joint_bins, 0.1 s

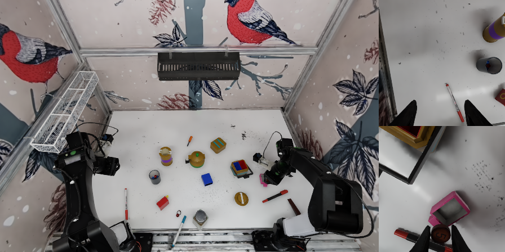R joints -8 85 51 -53 -7 -52, 243 -318 48, 4 12 -99, 69 -72 -6, 24. L joints 26 69 66 -66 15 33, 248 374 193, 41 -8 -91, -18 -98 0, 60. Camera -119 49 883, 64 0 -77, -1 -100 -1

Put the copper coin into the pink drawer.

128 128 129 127 128 128 58 128 128 128 128 128 128 169
